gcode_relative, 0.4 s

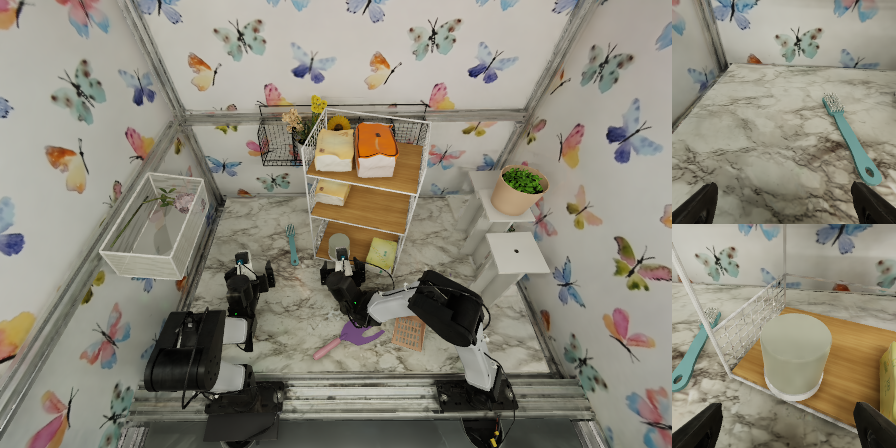R 371 47 92, 94 12 -31, 14 -99 2, 89. L 351 328 108, 95 10 -30, 11 -99 1, 89. Camera -120 62 896, 63 0 -77, -1 -100 -1

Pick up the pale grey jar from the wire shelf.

T1 G91 G1 X6.0 Y1.1 Z-4.4 A0.4 B-0.7 C-0.9 S89.4
